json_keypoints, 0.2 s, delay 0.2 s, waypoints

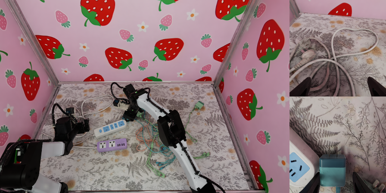R 442 40 29, 10 32 -94, 94 -33 -1, 55. L 386 314 72, 88 3 -48, 6 -100 6, 95. Camera -126 -54 887, 65 0 -76, -1 -100 0
{"right": {"points": [429.9, 0.9, 142.3, 406.9, 52.3, 29.9, 477.7, 27.4, 29.0]}, "left": {"points": [281.4, 310.6, 129.9, 390.2, 256.7, 75.3, 382.8, 371.7, 68.9]}}

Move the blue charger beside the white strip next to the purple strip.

{"right": {"points": [428.1, 2.4, 139.7, 405.1, 52.6, 26.8, 475.4, 27.1, 25.9]}, "left": {"points": [281.4, 310.6, 130.0, 390.3, 256.7, 75.4, 382.8, 371.7, 69.0]}}
